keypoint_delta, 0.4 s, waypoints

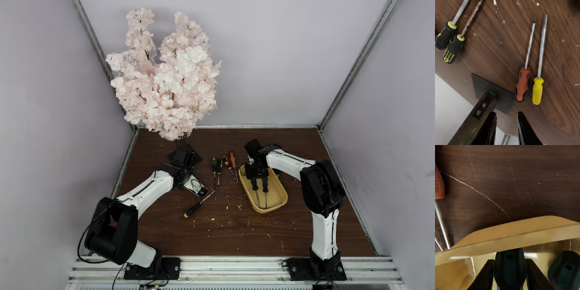R 177 848 507, -5 98 20, 100 3 9, 33. L -134 776 460, 6 87 49, -61 42 -67, 24. Camera 881, 0 77 64, 100 0 0

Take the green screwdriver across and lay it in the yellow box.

R502503499522503504496499499 L486518522464508448454531453
